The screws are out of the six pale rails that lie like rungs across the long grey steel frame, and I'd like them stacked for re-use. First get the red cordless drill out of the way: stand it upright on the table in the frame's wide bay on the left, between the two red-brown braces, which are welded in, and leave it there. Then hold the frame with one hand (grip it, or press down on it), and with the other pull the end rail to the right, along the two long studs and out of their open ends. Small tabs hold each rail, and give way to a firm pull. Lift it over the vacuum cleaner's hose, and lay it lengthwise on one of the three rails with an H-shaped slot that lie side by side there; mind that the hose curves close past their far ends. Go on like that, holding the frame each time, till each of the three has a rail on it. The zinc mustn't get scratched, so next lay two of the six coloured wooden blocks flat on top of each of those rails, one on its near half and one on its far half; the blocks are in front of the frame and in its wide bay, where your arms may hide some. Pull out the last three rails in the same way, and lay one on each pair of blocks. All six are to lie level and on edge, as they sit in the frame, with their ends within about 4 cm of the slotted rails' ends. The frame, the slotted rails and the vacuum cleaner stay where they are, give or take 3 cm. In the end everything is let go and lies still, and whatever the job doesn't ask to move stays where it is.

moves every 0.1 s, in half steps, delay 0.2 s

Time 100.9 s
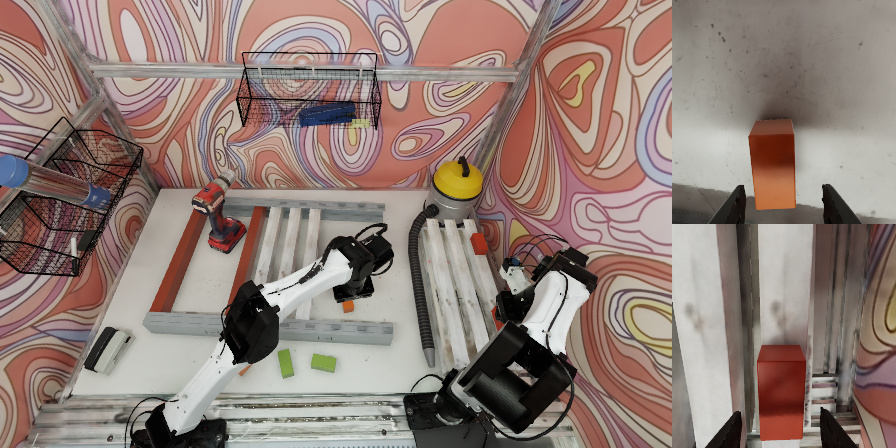C551 R609688326503599517600497498050 L516708352499598519598497520048

R353506534502512501500 L347432527531510507500
R339526536503512503500 L328430539537512506500
R343530541505514503500 L327436544540512507500
R345528549509514502500 L332456538538516509500
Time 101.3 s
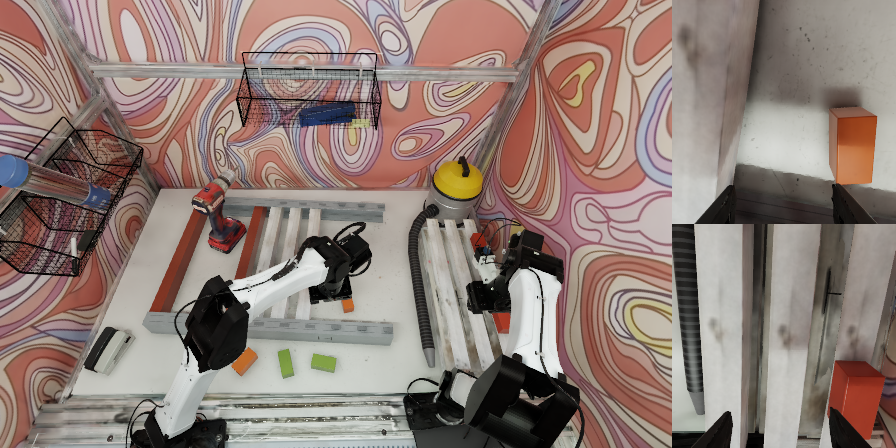C551 R585687332501599517600498506058 L492701348494597523599503517057

R345526555511512503500 L334470531535518512500
R344530557509512503500 L332474532536520514500
R342532558507510504500 L331472534538520516500
R340528558507506504500 L331474536540522515500
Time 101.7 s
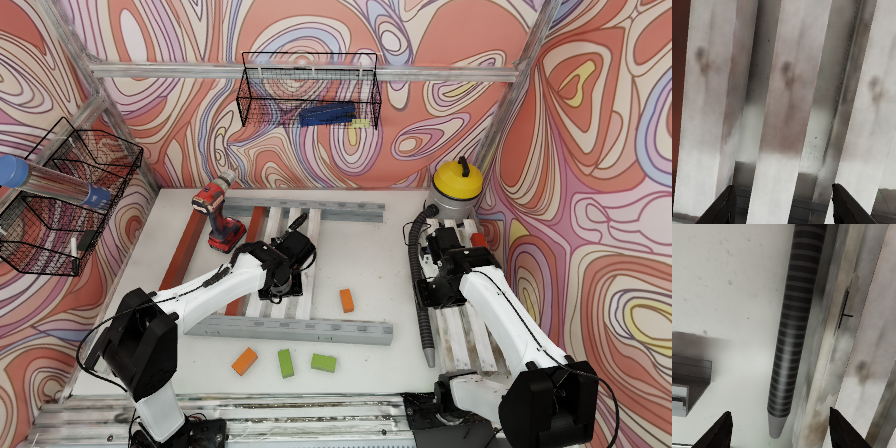C551 R560692336499599516599499513058 L466697350491594534599504514057

R335518564512504505500 L333476535538522516500
R342512564514502506500 L336480537538524516500
R352512557512498505500 L340484538538528516500
R390506545509500503500 L343488535538528516500
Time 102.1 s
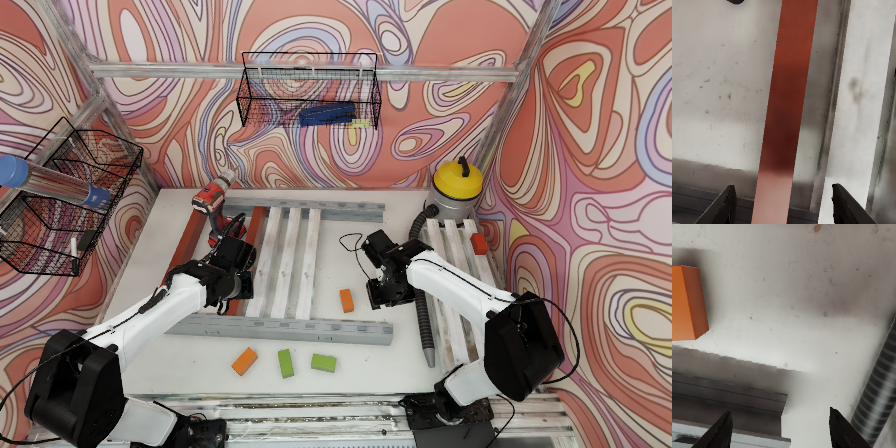C551 R534700341498599512598499519058 L436696351487588546599509512057

R419500537509500503500 L343490535540530515500
R457492525509504502500 L352498530536524514500
R478488517509504502500 L359504526532520516500
R489486514506504500500 L398506520524516511500
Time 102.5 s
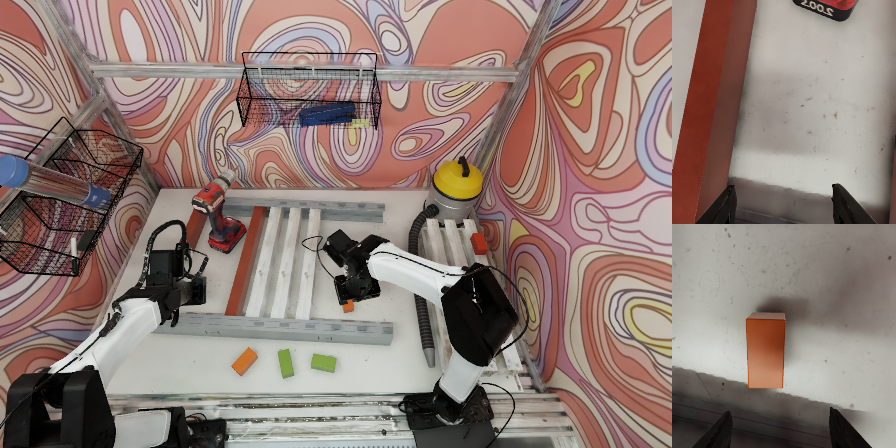C551 R516704347496599513597501522058 L402700351482580557598513512057

R493488512506502500500 L427512514515512508500
R493488512506502500500 L467506514512512505500
R493488512506502500500 L492498515509512503500
R493488511506502500500 L502496514509510503500
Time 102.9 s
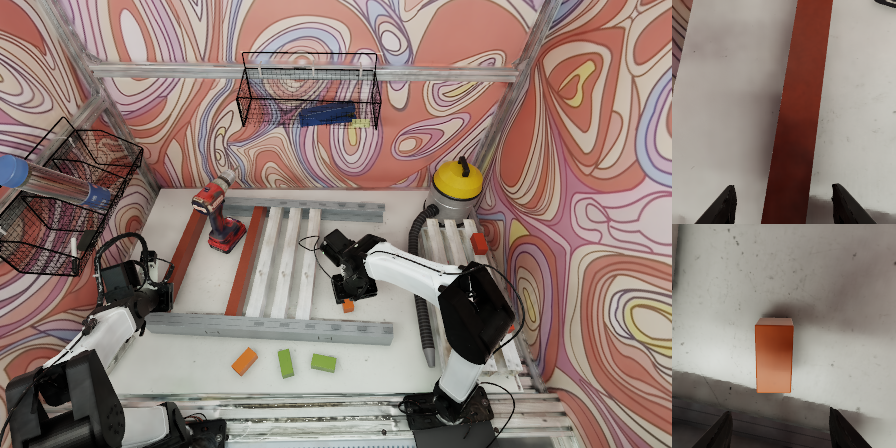C551 R516703347496599514598501521058 L386702351480577561598516512057

R495494506 L504496513509508502500
L501498510507506502500
L501498510506506500500
L500500506
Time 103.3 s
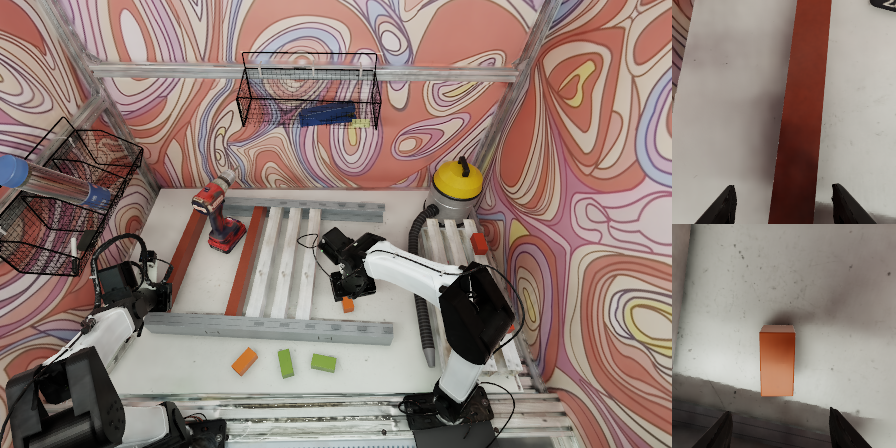C551 R515702348496599517598500521058 L386702352482575564598516509057

L499500504
hold
hold
hold
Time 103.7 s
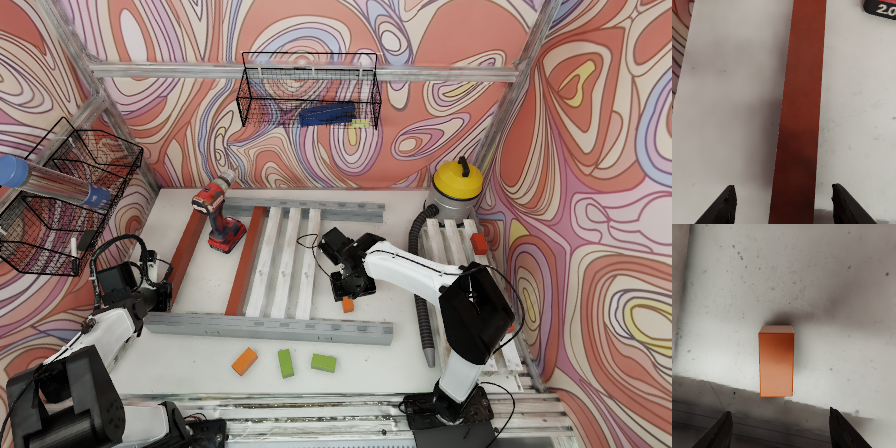C551 R515702348496598517598500520058 L386702353483574565598516508057

hold
hold
R494516508501500502500
R488532516503500503500
R486548517
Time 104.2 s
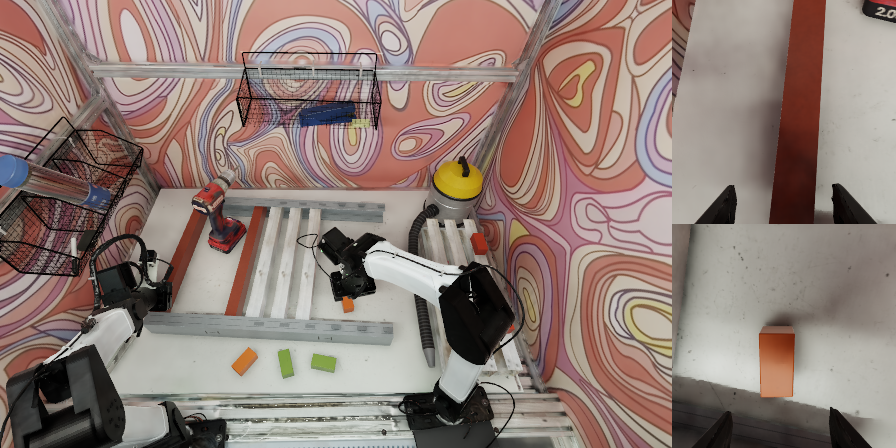C551 R515702349496598517598500520058 L386702353483573566598516507057

R491560513
R495564510
R497562511
R500556508500500500500
